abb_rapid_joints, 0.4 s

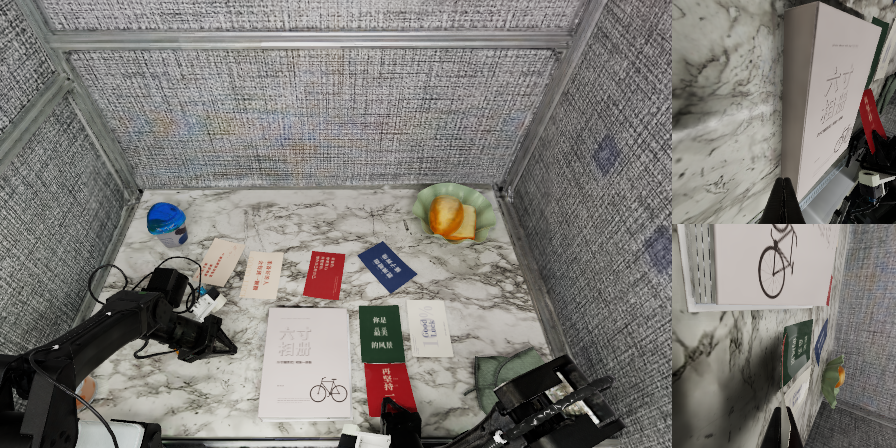R joints 112 77 22 -51 59 23, 97 -154 60, 86 18 -48, 48 4 87, 1. L joints -5 79 40 -46 42 -9, 202 173 78, 0 -67 -74, 4 -74 67, 0. Camera -124 -53 888, 64 0 -77, 0 -100 0
T_ROB_R: MoveAbsJ [112.5,77.2,21.8,-51.2,58.6,22.8], vmax, fine, tool0;
T_ROB_R: g_MoveTo 1.0;
T_ROB_L: MoveAbsJ [-5.0,79.3,39.9,-46.3,42.0,-9.2], vmax, fine, tool0;
T_ROB_L: g_MoveTo 0.0;

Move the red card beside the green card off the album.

T_ROB_R: MoveAbsJ [109.3,76.6,19.0,-43.5,59.8,18.0], vmax, fine, tool0;
T_ROB_R: g_MoveTo 0.0;
T_ROB_L: MoveAbsJ [-5.4,79.5,39.9,-45.9,44.1,-8.0], vmax, fine, tool0;
